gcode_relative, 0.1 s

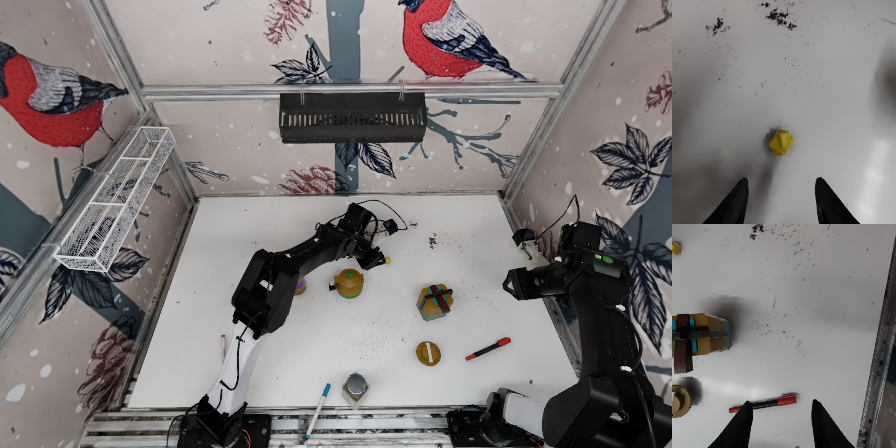R 264 -374 190, 41 9 -91, 17 -99 -2, 40. L 439 -75 63, 26 -58 -77, -91 -41 0, 47. Camera -119 49 883, 64 0 -77, -1 -100 -1

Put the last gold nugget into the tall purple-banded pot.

T1 G91 G1 X0.0 Y0.0 Z0.0 A0.0 B0.0 C0.0 S40.1
T2 G91 G1 X0.0 Y-0.2 Z0.4 A0.0 B0.0 C0.0 S46.0
